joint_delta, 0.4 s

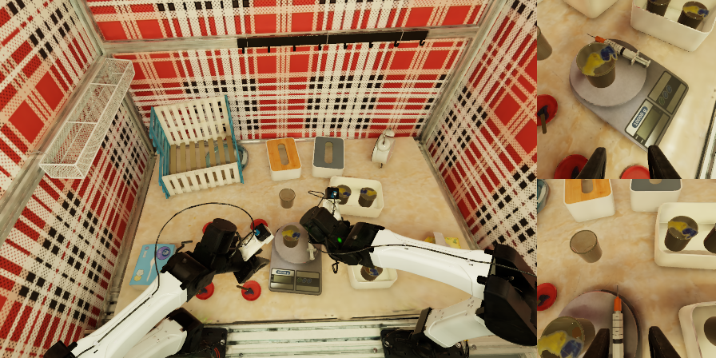R joints 56 85 57 -28 36 47, 286 -61 157, 74 5 -67, -2 -100 -9, 30. L joints -33 48 31 -27 20 17, 187 112 144, 36 -66 -66, -86 -51 4, 32. Camera -128 67 885, 62 3 -79, 1 -100 -3

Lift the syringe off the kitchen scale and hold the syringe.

R519544514508470523499 L483502521492490506498
